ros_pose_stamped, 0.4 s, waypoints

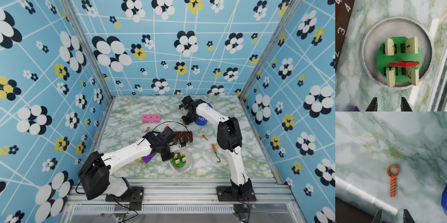R 439 -72 60, 17 11 -98, 53 -85 0, 24. L 186 47 113, 11 -38 -92, -96 -26 -1, 27. Camera -116 65 884, 62 0 -78, 0 -100 -1
right_pose: {position: {x: 0.4392, y: -0.0725, z: 0.0597}, orientation: {x: -0.957, y: -0.272, z: -0.099, w: 0.030}}
right_gripper: {position: 0.0243}
left_pose: {position: {x: 0.1863, y: 0.0470, z: 0.1128}, orientation: {x: 0.778, y: -0.595, z: 0.162, w: 0.121}}
left_gripper: {position: 0.0272}

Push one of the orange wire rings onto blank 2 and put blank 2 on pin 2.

right_pose: {position: {x: 0.4462, y: -0.0695, z: 0.0425}, orientation: {x: -0.957, y: -0.268, z: -0.108, w: 0.028}}
left_pose: {position: {x: 0.1904, y: 0.0327, z: 0.0966}, orientation: {x: 0.792, y: -0.573, z: 0.174, w: 0.119}}
left_gripper: {position: 0.0275}
